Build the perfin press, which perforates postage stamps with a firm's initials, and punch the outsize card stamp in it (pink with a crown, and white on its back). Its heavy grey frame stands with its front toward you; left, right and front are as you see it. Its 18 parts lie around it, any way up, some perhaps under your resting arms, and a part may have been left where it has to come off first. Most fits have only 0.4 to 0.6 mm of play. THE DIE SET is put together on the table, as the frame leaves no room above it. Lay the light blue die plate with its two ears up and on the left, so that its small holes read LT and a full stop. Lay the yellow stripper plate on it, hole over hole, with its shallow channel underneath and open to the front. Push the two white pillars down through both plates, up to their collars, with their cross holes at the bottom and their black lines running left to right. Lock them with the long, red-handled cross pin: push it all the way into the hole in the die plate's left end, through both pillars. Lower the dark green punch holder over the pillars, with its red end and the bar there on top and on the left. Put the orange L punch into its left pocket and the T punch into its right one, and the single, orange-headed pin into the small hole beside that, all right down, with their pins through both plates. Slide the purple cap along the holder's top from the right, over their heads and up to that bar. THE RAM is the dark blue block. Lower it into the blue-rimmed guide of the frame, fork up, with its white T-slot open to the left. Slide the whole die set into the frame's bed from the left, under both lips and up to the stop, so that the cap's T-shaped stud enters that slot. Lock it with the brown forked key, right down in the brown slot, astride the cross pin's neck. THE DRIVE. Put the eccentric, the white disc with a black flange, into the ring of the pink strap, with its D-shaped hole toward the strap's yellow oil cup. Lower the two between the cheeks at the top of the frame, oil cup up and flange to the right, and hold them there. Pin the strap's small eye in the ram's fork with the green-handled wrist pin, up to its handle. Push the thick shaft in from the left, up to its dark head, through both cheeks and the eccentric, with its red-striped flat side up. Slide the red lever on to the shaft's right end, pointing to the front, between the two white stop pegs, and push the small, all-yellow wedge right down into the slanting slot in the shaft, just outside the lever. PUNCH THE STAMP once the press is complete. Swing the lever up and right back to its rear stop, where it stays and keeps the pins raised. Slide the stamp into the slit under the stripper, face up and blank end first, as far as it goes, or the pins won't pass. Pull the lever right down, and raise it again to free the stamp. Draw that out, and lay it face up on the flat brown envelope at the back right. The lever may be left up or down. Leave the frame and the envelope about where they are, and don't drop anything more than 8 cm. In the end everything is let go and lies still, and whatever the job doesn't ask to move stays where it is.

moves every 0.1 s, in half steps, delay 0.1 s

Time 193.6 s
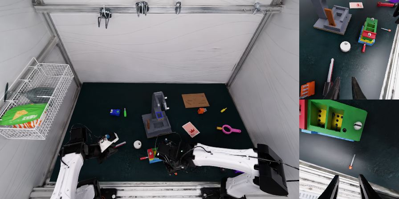C550 R531702310499598518592494539034 L460692327567564537548501412023

R510510508512536515500
R504510512511528510500
R500512517510520508500
R502514518511518506500
R505516517509514505500
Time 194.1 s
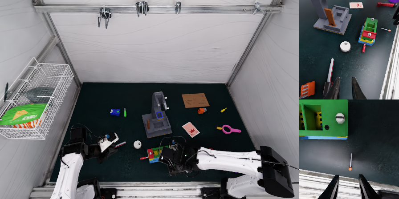C550 R533706310497598521598498522034 L460692327567564537548501412023

R504516518509514503500
R504514518509514503500
R504516518509514503500
R505512517508512501500
R505508517508508501500
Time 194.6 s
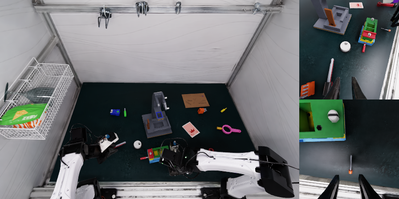C550 R534709310496597522599500517034 L460692327567564537548501412023

R505504517506508500500
R505504517507506498500
R507502515507506498500
R507502515507506498500
R506502513505506498500
